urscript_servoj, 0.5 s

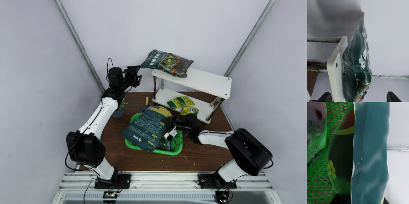R joints 31 95 37 45 -40 -97, 308 1 155, 32 93 -19, 10 16 98, 35. L joints -10 97 94 2 21 -91, 516 150 410, 85 -53 -3, 4 1 100, 65. Camera -49 62 792, 65 0 -76, 0 -100 -1
servoj([0.5357, 1.6616, 0.6405, 0.7924, -0.6984, -1.6907]) # right
rq_move(161) # right
servoj([-0.1768, 1.7014, 1.6341, 0.0408, 0.3689, -1.5844]) # left
rq_move(80) # left

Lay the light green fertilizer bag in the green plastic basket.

servoj([0.5473, 1.6634, 0.6124, 0.8273, -0.7313, -1.6891]) # right
rq_move(255) # right
servoj([-0.1798, 1.6988, 1.6340, 0.0476, 0.3597, -1.5841]) # left
rq_move(78) # left
